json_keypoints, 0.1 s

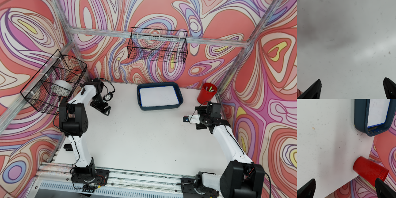R 363 -296 155, 65 11 -75, 74 13 66, 90. L 381 333 84, -1 0 -100, -47 -88 0, 90. Camera -116 -9 881, 63 3 -78, 8 -100 3
{"right": {"points": [284.8, -309.3, 244.8, 322.4, -303.5, 118.5, 403.4, -289.0, 190.8]}, "left": {"points": [382.3, 332.2, 204.4, 355.3, 284.3, 84.5, 407.0, 380.9, 84.3]}}

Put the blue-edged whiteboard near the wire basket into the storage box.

{"right": {"points": [266.7, -315.0, 229.6, 293.9, -305.4, 100.7, 380.1, -288.6, 167.3]}, "left": {"points": [382.4, 332.2, 204.4, 355.2, 284.1, 84.5, 407.1, 381.2, 84.3]}}
